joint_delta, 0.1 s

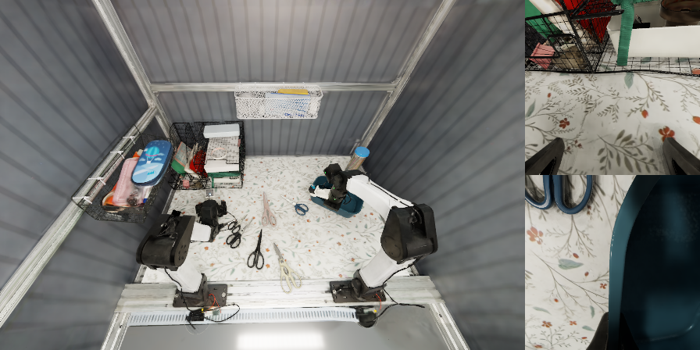R joints 9 101 76 -61 7 -47, 332 -269 83, 8 -9 -99, 82 -55 12, 4. L joints -5 100 25 45 -20 0, 391 322 33, 84 26 -47, 21 -96 -17, 90. Camera -51 59 798, 63 -1 -77, -2 -100 -1

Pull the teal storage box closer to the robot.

R522364383515472280496
